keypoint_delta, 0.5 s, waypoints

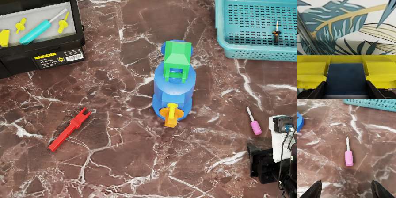R 258 802 240, -14 65 75, 98 0 19, 75. L -373 542 587, -22 45 87, 97 0 24, 60. Camera 857, -1 91 41, 100 1 0

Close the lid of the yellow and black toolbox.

R500499500496501499504501501 L520552417487437519500436521
